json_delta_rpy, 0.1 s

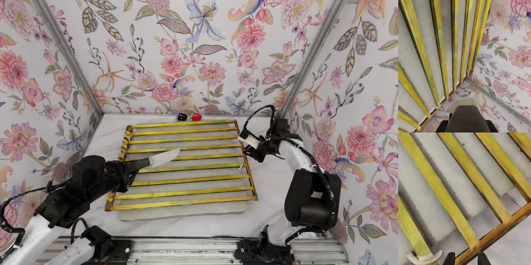R 370 -266 149, 40 50 -77, 86 -50 12, 18. L 223 185 251, 76 -41 -50, 60 14 79, 33. Camera -126 -41 842, 66 -1 -75, 0 -100 1

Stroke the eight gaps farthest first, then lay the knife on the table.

{"right": {"position": {"x": -1.0, "y": 0.1, "z": 0.8}, "rotation": {"roll": 0.0, "pitch": -0.1, "yaw": -0.4}, "grip": 0.19}, "left": {"position": {"x": 1.7, "y": 16.0, "z": -0.5}, "rotation": {"roll": -1.1, "pitch": 2.3, "yaw": 3.3}, "grip": 0.00}}
